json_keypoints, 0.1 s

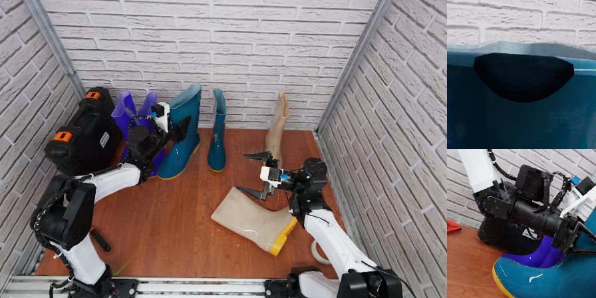R 261 -121 317, 21 98 3, 85 -19 50, 90. L 495 91 316, 83 -53 17, -54 -84 4, 64. Camera -111 -42 868, 64 -3 -77, 0 -100 4
{"right": {"points": [235.9, -238.4, 313.4, 214.3, -110.4, 290.1, 306.9, -131.7, 344.6]}, "left": {"points": [395.1, 154.3, 296.3, 471.8, 55.2, 318.0, 517.7, 125.9, 314.7]}}

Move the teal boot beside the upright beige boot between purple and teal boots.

{"right": {"points": [240.8, -233.2, 286.7, 230.3, -105.7, 254.4, 316.6, -129.8, 318.1]}, "left": {"points": [422.2, 144.4, 282.7, 518.1, 73.8, 308.8, 536.9, 113.0, 309.8]}}
